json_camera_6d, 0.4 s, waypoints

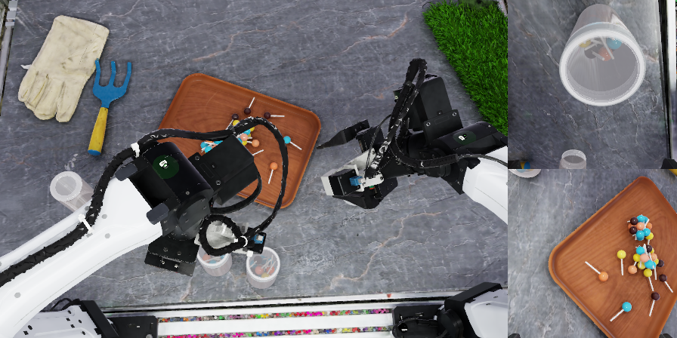R 129 3 770, -73 17 66, -33 -94 -12, 82. L -106 97 708, -11 31 94, -24 91 -33, 82. Camera 864, 1 -35 -94
{"right": {"position": [0.129, 0.003, 0.770], "rotation": [-0.600, 0.299, -0.742, -0.325, -0.939, -0.115], "gripper": 0.082}, "left": {"position": [-0.106, 0.097, 0.708], "rotation": [0.965, 0.261, 0.024, -0.238, 0.914, -0.330], "gripper": 0.082}}

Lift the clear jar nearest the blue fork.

{"right": {"position": [0.103, -0.020, 0.727], "rotation": [-0.347, 0.214, -0.913, -0.096, -0.977, -0.192], "gripper": 0.082}, "left": {"position": [-0.083, 0.107, 0.692], "rotation": [0.977, 0.202, -0.067, -0.213, 0.913, -0.347], "gripper": 0.082}}
